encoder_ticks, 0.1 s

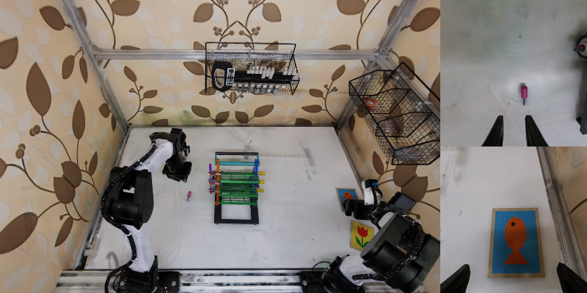R joints -48 79 31 -6 -29 -34, 265 -474 56, 69 -5 -72, -8 -100 -2, 93. L joints -11 110 87 -66 5 2, 360 221 91, 1 -10 -99, -22 -97 10, 23. Camera -130 63 898, 63 0 -77, 0 -100 0
1506,2952,2398,1978,1722,1664,93,1920,3305,3041,1301,2109,2066,23

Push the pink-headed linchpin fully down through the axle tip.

1506,2952,2398,1978,1722,1664,93,1886,3481,3251,1045,2091,1991,24
